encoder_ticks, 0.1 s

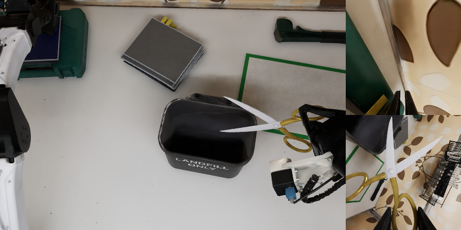R joints 13 48 63 -45 -9 -109, 259 -214 316, 79 36 -50, 34 41 84, 35. L joints 4 150 131 -24 6 -75, 679 340 76, 75 -4 -65, 63 -23 74, 8. Camera 14 -22 908, 39 4 -92, 2 -100 -4
2198,2594,2761,1535,1941,805,35,2096,3750,3544,1780,2112,1200,8

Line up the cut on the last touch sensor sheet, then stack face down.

2198,2594,2761,1535,1941,805,0,2096,3751,3547,1781,2112,1202,7
